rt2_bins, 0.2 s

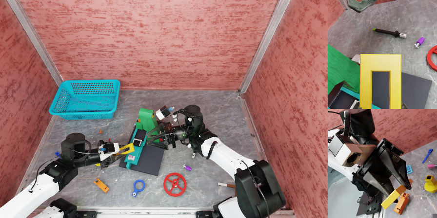R 236 -19 261, -17 98 -9, 84 10 -53, 58. L 217 93 195, 37 -87 -33, -91 -27 -32, 32. Camera -123 -66 882, 63 -1 -78, 0 -100 1

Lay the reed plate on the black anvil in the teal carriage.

0 133 115 136 128 152 114 99 140 115 136 126 105 118 183
